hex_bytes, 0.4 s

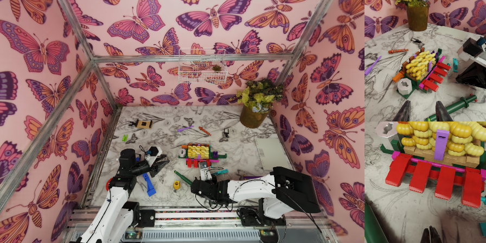R 91 836 303, -19 67 72, 97 1 24, 0. L -91 705 340, 83 28 47, 50 -2 -87, 32. Camera 885, -1 78 63, 100 2 0

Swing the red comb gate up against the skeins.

83B84399E80480B808FFF800800800800800800AC8
